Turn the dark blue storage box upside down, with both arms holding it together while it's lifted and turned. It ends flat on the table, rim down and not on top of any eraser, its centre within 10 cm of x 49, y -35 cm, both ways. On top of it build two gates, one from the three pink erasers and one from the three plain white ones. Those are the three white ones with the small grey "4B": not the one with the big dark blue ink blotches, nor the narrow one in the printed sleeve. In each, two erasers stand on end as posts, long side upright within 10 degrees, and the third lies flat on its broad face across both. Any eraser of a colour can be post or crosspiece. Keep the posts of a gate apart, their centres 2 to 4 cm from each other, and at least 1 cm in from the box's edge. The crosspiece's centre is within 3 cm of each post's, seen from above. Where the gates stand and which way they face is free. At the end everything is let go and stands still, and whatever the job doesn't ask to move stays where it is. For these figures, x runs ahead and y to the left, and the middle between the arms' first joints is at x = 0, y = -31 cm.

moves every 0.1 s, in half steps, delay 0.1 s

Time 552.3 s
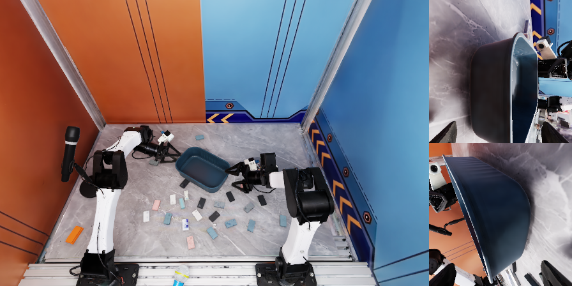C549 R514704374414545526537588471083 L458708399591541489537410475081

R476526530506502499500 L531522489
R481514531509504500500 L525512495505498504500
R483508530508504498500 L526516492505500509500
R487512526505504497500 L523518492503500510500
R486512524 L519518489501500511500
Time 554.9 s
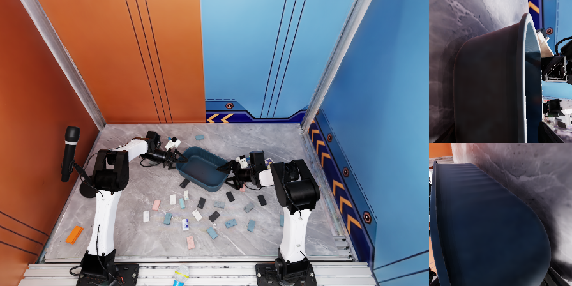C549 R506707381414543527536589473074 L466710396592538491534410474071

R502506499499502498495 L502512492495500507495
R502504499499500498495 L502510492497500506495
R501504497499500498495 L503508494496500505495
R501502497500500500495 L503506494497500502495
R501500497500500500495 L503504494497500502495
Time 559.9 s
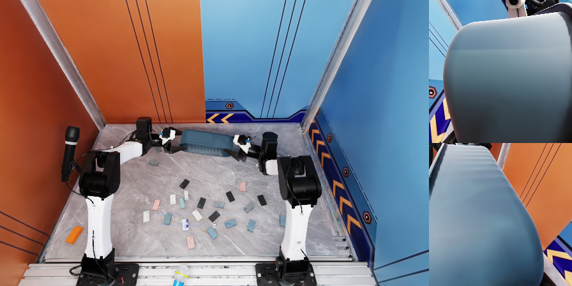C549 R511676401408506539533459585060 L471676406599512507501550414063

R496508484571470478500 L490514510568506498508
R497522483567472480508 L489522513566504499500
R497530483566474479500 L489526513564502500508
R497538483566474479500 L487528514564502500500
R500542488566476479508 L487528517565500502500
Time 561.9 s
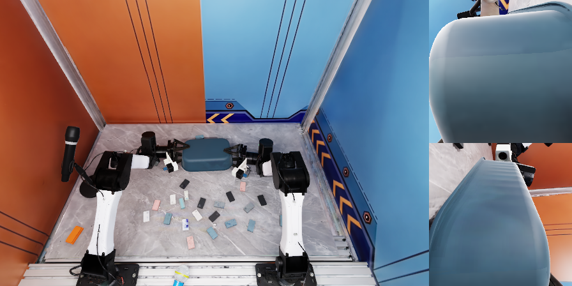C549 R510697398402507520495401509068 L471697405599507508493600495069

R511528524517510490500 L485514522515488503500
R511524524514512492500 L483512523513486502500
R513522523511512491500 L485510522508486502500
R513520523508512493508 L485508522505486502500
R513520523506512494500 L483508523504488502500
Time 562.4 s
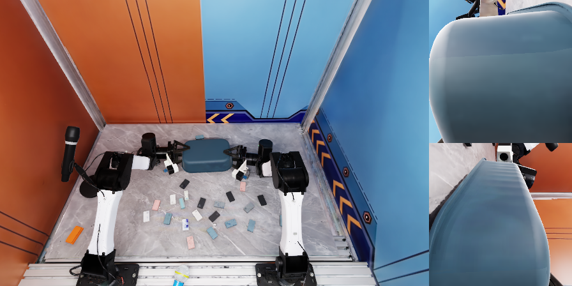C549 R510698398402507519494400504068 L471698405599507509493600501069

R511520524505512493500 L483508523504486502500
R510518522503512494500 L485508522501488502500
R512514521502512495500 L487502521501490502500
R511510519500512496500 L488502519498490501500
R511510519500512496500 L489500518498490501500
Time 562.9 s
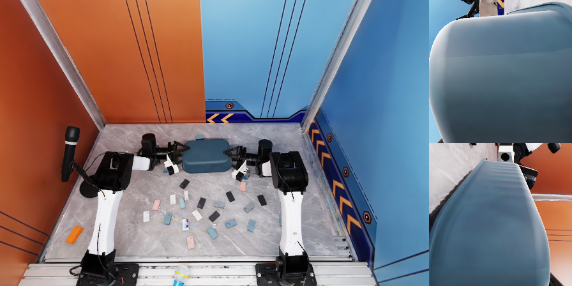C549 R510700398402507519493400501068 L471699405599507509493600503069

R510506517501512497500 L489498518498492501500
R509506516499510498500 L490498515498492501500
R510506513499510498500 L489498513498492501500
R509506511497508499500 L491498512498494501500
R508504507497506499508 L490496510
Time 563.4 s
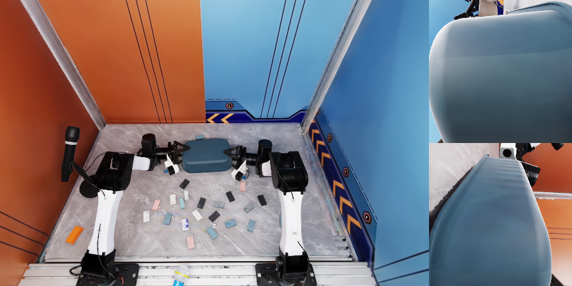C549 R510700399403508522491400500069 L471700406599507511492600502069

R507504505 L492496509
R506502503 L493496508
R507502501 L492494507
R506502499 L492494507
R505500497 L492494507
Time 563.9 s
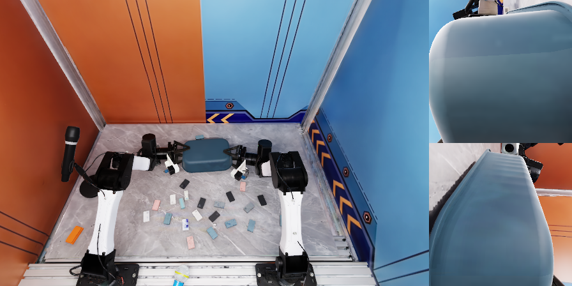C549 R510701401403509524491400500070 L471700407599508512492600501069

R505500497 L492492507
R503496498498508497514 L497490502502492503514
R499492498501516493500 L500486500499484507500
R496492489497520490500 L502490492499480514500
R486494476496520489495 L510504481496476518494
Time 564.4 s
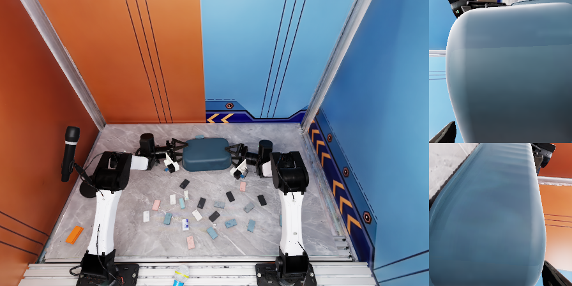C549 R513702405409514539484401500082 L468700411596512525488599498082

R483494470490520487500 L514504476497478523500
R481492470488520486504 L516500475496478525504
R477486472483518487510 L518488478494480526511
R475482473480518489508 L518484478492480527509
R480484472478518489500 L517484477491482526500
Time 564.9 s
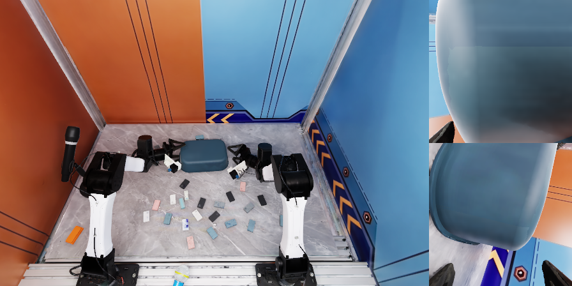C549 R518705408428530563468406509087 L463703413583531547474595484087

R481480474479516491500 L514482476491484526500
R483474475480514493500 L511480478491488526500
R482470476482510496500 L511476478493490525500
R478460473484504500500 L516464475495498519500
R473452472484498504500 L522452474498504513500
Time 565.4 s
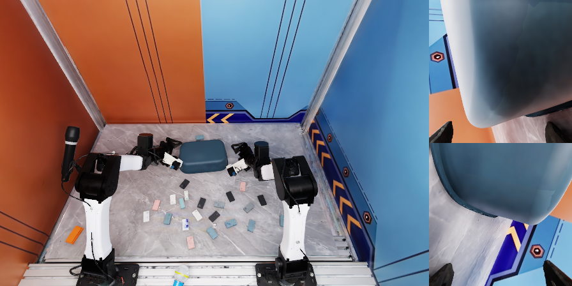C549 R525705410451546574458413526087 L456705415564550559463587466088

R465440471488490511500 L528438473501512506500
R459428473493484516500 L534426474505516502500
R450430477497478520500 L541428479510520497500
R446440478498476522500 L548434480513522495500
R441450476499476523500 L552446482515524494500
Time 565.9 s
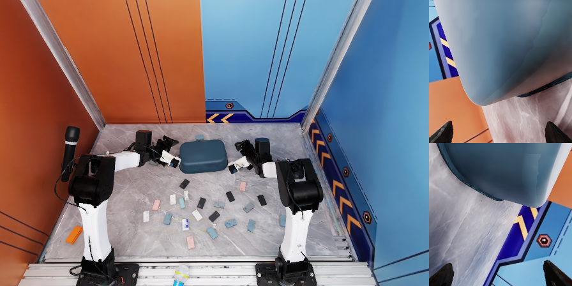C549 R528701409457551575456416533087 L453701414558557559461582459088

R441454476499476523500 L552450482515524494500
R442452478501476522500 L552450482515526494500
R442452478501476522500 L552448482515526494500
R444454479501476522500 L548452484514522492500
R448464481500478521500 L542462485509520492500
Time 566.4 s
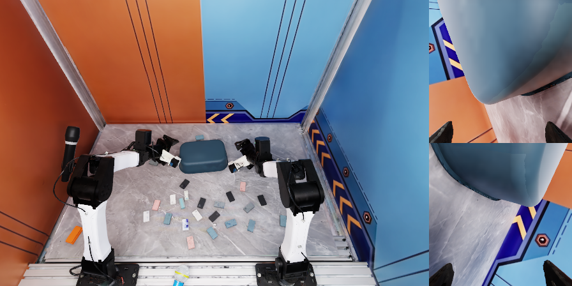C549 R527698409456550574458415532087 L455698413560555558459583463088

R453480483498478517500 L531476489505514493500
R463492484498482513500 L516490496503510494500
R474496487499486510500 L504496500
R483498491498490505500
R490500494499494503500 L498502504
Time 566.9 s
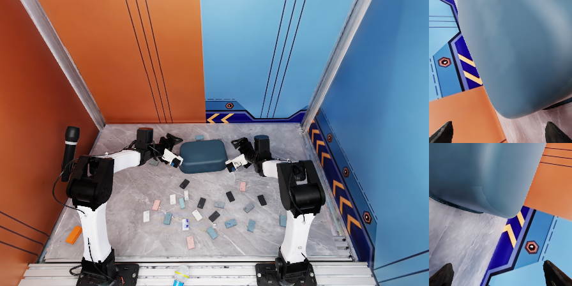C549 R522695407447547570462412529087 L460695411566551555459586469088

R496502498 L498504504
L498504504
L498506501
L498506501
L497508499
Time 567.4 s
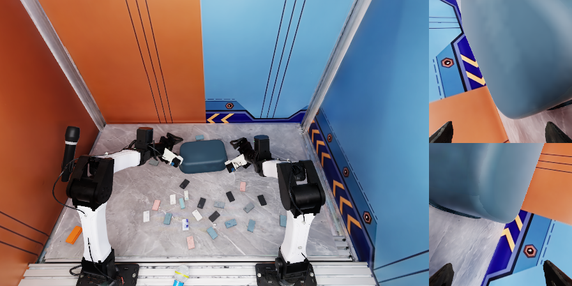C549 R521695407445547570462412529087 L460694411566550555460586470088

L497508499
L497508499
L499508498
L499508498
L499508498
L498508501
L497508499
R504496495489510509500 L489500481488494511500
R505488488478518517500 L480494461480490521500
R506476478470526524500 L479492434470488533500
R506462474466532529500 L483480413471488542500
R505460472467532528500 L500486399471492542494
R506470469467532528500 L508504392469494543494
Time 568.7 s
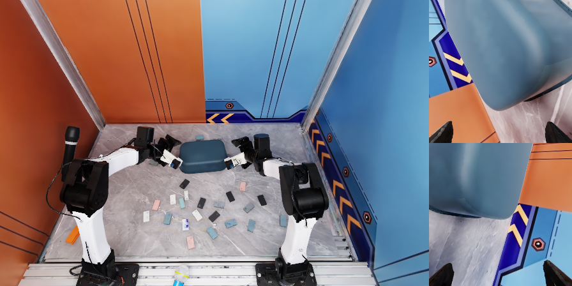C549 R522690404449550570476414544087 L459692403554566552449575457086

R507482471468530525500 L505522396469494538500
R507486471470528524500 L505532396469494538484
R507488471471528521500 L505530396470494536484
R507486471472526523500 L510522396471494535492
R505490476478522517500 L504514417478494526500
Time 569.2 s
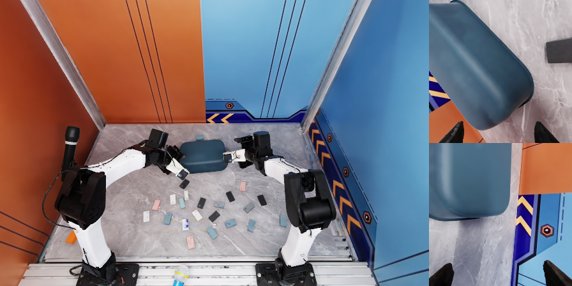C549 R522685400454555570495420559087 L466696386539583540435556448067

R506490478479522519495 L502512418481492527484
R505490476479522519495 L505514415482492529484
R506486474478524522500 L510514405479492532491
R504486479482520517500 L508510420483494526500
R503490477482522517500 L504510422484492525492
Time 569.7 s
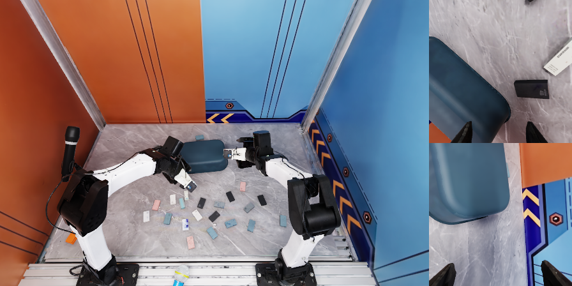C549 R523682397456557569510426567083 L473699371527591531427540444051

R505494476480524518500 L505506424485492527492
R506492474478526522500 L510506416486492528500
R506492478483522519500 L508502429489494525500
R508498477482522517491 L507504432489494525500
R507502475480524518491 L506508430490494527500
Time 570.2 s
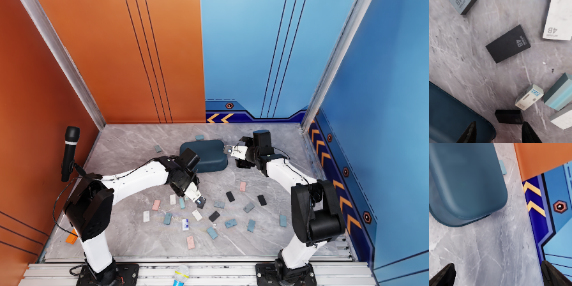C549 R524680395460559570525434571079 L478702358515596525423527442044

R507504471478526522495 L510514421488494532500
R504504475482522517500 L505516433490496527500
R508506473480524518500 L500520431489494529500
R507512468480528521500 L496520429490494531500
R509514467478528522500 L500518431491494533500
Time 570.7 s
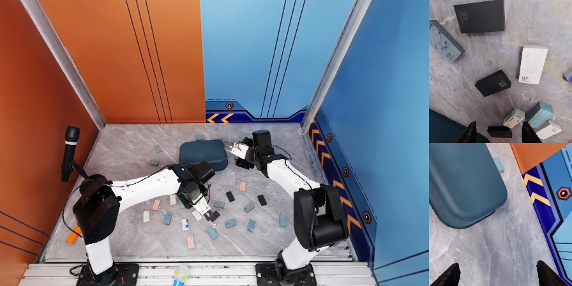C549 R524678392463562569540443572075 L483704346504598521421516441044

R512516464475532525492 L500518431492498530500
R513518463475538528492 L492516440493496529500
R515524457471542530493 L483510457494496526500
R514528455472546532500 L480506468496496525500
R515530457472548532500 L478504481497496520500
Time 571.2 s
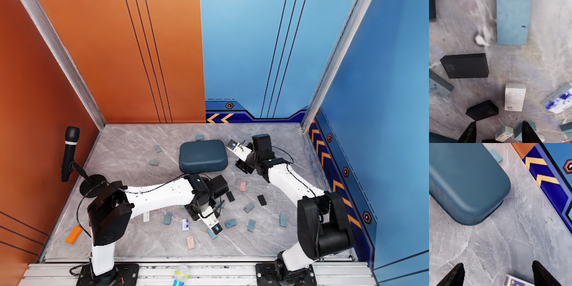C549 R526680386468565568562460568065 L488707336494598518419506442044

R518532458473550534500 L476502486498496517500
R518534458476550534500 L473502490499498514500
R520532461479548532500 L477500492498498513500
R514524472484538525500 L477502492498500513500
R511516480489534522500 L479502491497500511500
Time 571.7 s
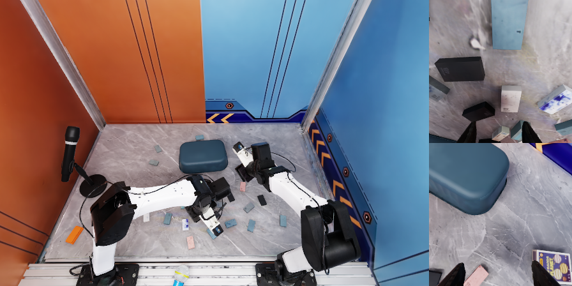C549 R529685379474570567583481552065 L487707335491598519420504441044

R509514483491530521500 L482502492497500511500
R510516481493530520500 L487502493498500508500
R508514486494526517500 L494500497
R508510486496526518500
R507508489497528520500
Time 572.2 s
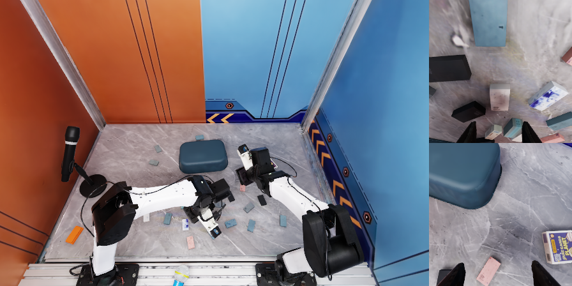C549 R531688376478572566592492539065 L485707334486598517419499441044

R507508489498524517500
R506506494499520514500
R505502497501514511500
R504500500502510508500
R503500501503506505500
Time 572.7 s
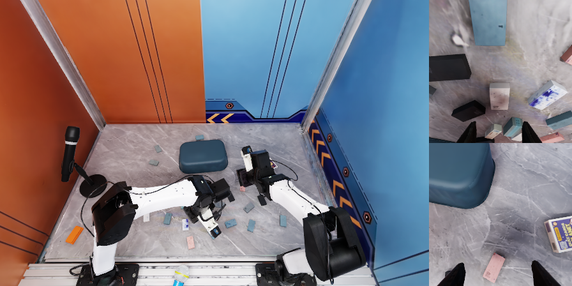C549 R532689374479572567595500530065 L485707334486598517419499441044

R503500501502506503500
hold
hold
hold
hold
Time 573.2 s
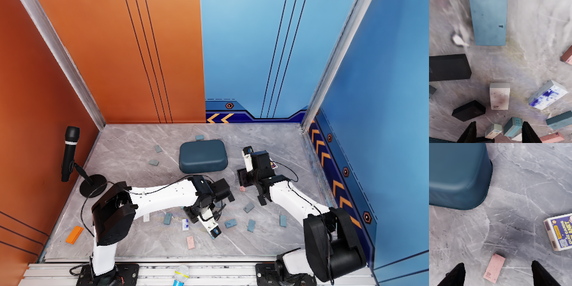C549 R532689374480571568596501528065 L485707334486598517419499441044

hold
hold
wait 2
L500516500
L498530501
L498532501
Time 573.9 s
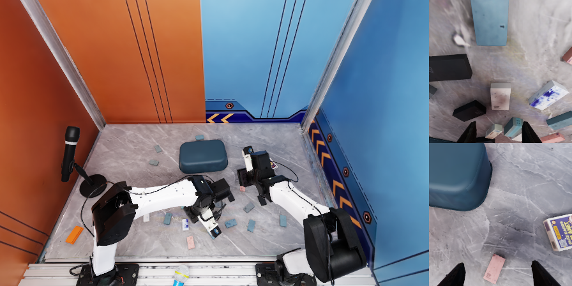C549 R532689375480570568596501527065 L486708334488598518419501441044

L495540498
L495538498
L492536498
L492528498
L492526498
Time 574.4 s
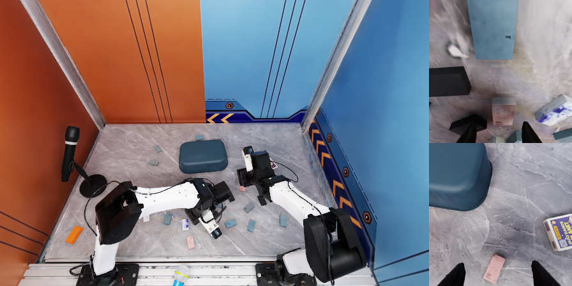C549 R532689374480570568596501527065 L486713334487598518419500441044

L495526498
L491528496
L491526496
L491524496
L491520496
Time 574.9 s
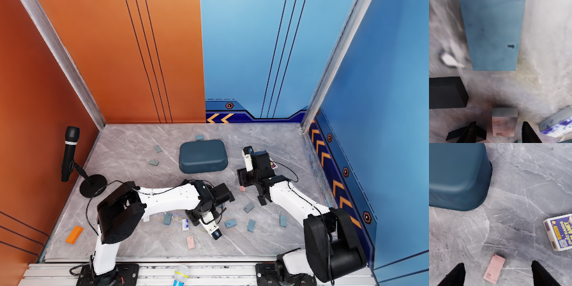C549 R532689374480570568596501527065 L486716334488598518419501441044

L489518497
L488516495
L488514495
L488512495
L488512495
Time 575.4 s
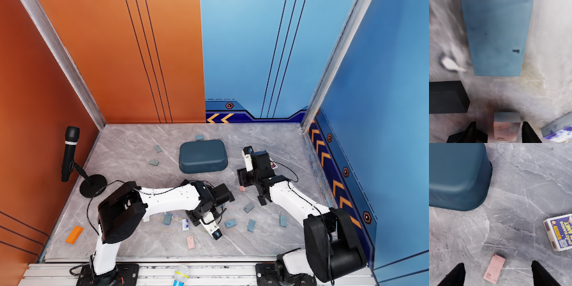C549 R532689374480570568596501527065 L486717334488598518419501441044

L490510494
L494506497
hold
hold
hold
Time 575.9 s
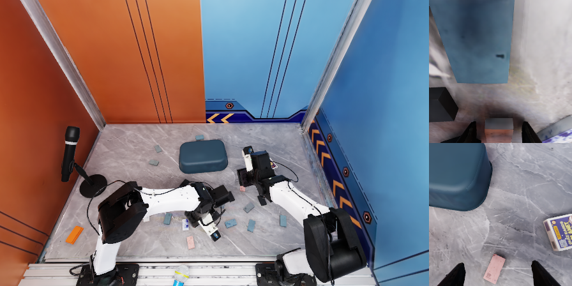C549 R532689374480570568596501527065 L485718334487598517419500441044

L500500500500502500469
L500500500500502500469
L500500500500500500484
L497500499500500500491
L497500499500500500491
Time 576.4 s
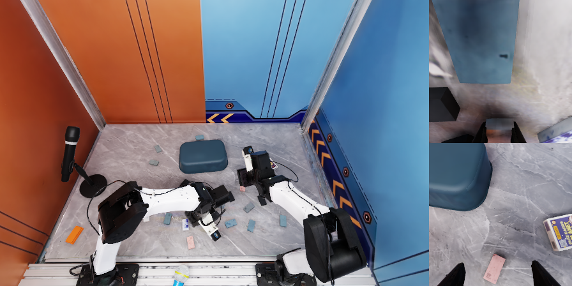C549 R532689374480571568596501527065 L485718334487598518419500441022

L499500498500500500491
L499482498
L497466499
L497450511505486493490
L498434522507472484490
L504422539515462473490
L505416554520454466490
L506420563525452463490
L507428565525452463490
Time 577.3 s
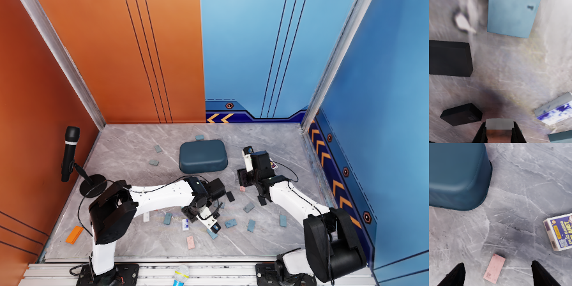C549 R532689374480571568596501527065 L483709339492597521432510427022

L505436566527454462490
L502438568527452462490
L499438572528452461490
L501434575530452460490
L500434578531454457490
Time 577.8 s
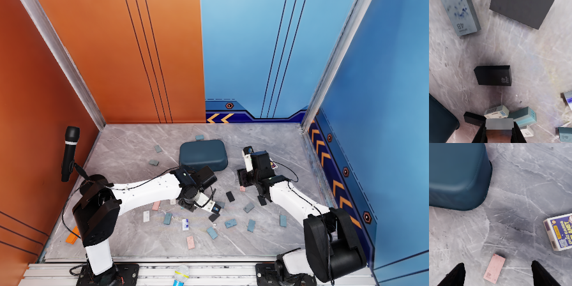C549 R532689374480571568596501527065 L480702350501595531457529414023

L501434580533454456490
R499510494498512501500 L501434580534454455490
R497522486497522502500 L505430582536456454490
R496538477497536502500 L509430580536456454490
R499542478498548501500 L510428582538456453490
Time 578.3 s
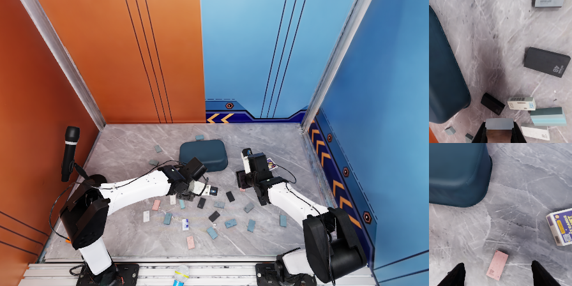C549 R531693371484573567597501522065 L477697362508589545487546412023

R504542479503556501479 L511428581540454452490
R509542483505560502479 L511426581540454452490
R515540487508556502488 L511424581541454451490
R518532492508550502500 L511422581543456450490
R519518501511540503500 L509422580543456450490
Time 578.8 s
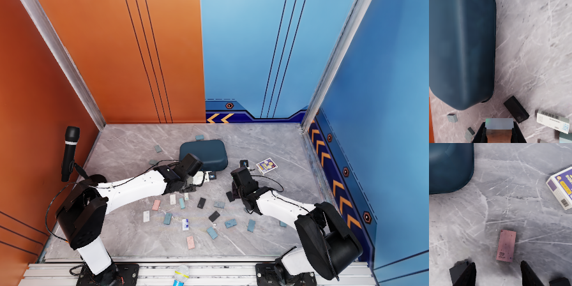C549 R529702364503574568600499497044 L476693372511579561517559421023

R515510506510532501500 L508422578545456449490
R513506507507524501500 L508422578544456448490
R510506506504516500500 L507426577544456448490
R510504506504512500500 L504430576544456448490
R508504507503508498500 L503438574544456448490
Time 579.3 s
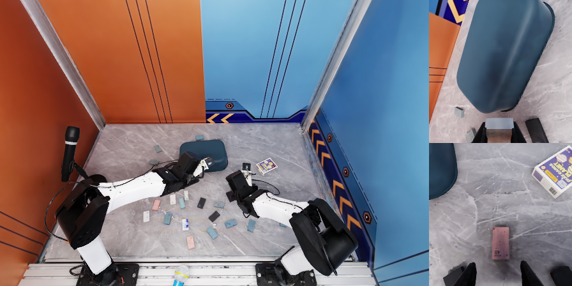C549 R531702364510571569599501485044 L476686382511563577547565440023

R506504506503506498500 L498444570542458449490
R506506506502506499500 L497444568541458447490
R505504504 L494442566543458446490
R504504502 L493440564542458444490
L489444561542460444490
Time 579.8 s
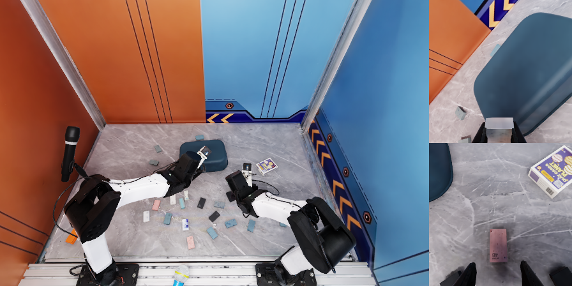C549 R531703365512571570599501483044 L474684391505547588571560464023

L486448561541460442490
L482452558538460442490
L482454554538460442490
L481458552537460440490
L483456551536460438490
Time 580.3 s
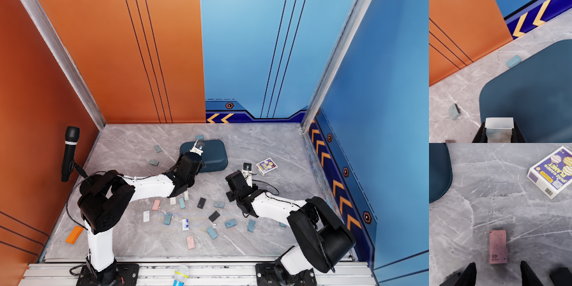C549 R531703365512570570598501482044 L471686398495535594589544488023

L488450544533470449490
L488446539531472450490
L490450535529476454490
L490456535527476455490
L492460530524480461490
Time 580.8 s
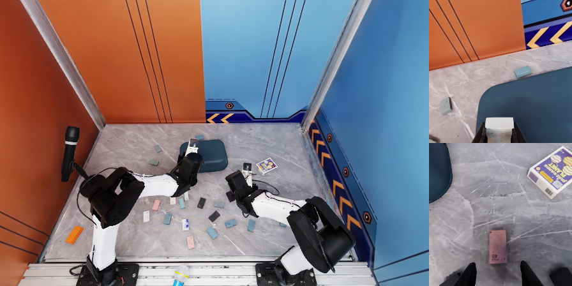C549 R531703365512570570598501482044 L468687402488528595597525505023

L491464528521480465490
L492462527520480463490
L492462527520482466490
L493466525520484470490
L492468523517486474490
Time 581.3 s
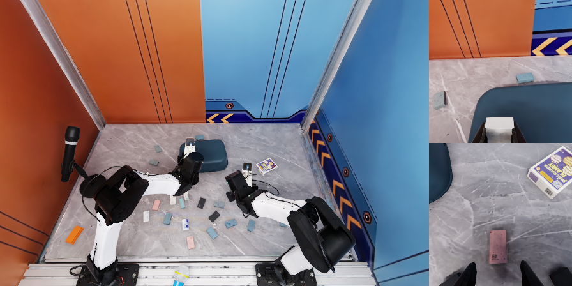C549 R531703365512570570598501482044 L467688403484527595598513513023

L494466522517488477490
L496460521517490481490
L496458518516492484490
L498458517515494487490
L498460517515494487490
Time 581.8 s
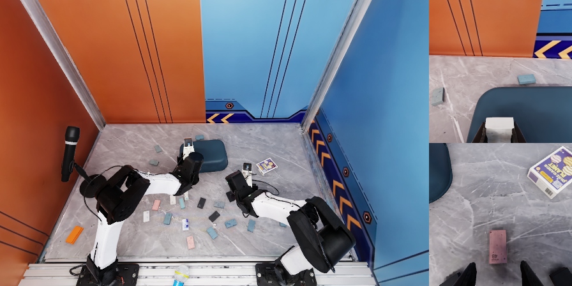C549 R531703365512570570598501482044 L466689404483527595598509515023

L498460517515494487490
L499464514514494488490
L499476510509496492490
L500490504504498495490
hold
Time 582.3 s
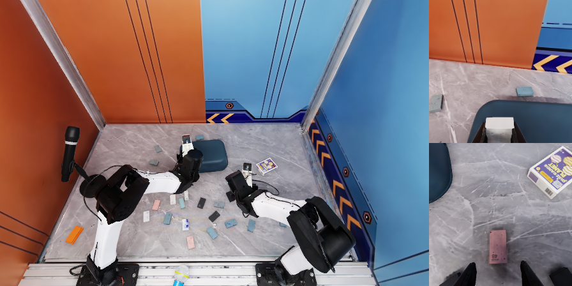C549 R531703365512570570598501482044 L466684406482521596598502519023

hold
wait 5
L501508502
L501512506
L502520508498502501490
L500522509
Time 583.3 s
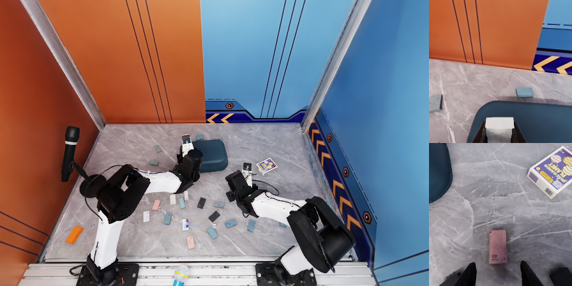C549 R531703365512570570598501482044 L466686407481522596598502519023

L503514505
L505510504
L508508502503506498490
L508506502503506498490
L508510502
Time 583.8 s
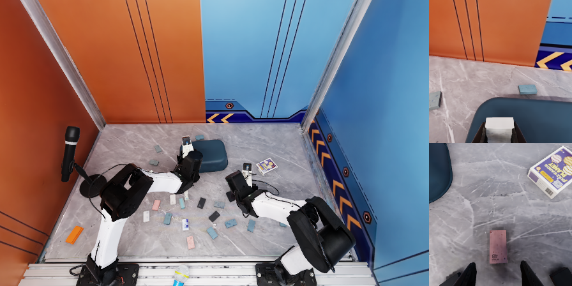C549 R531703365512570570598501483044 L466689407481522596598502520023

L504514500
L504514500
L503514498
L505512497
L505510497
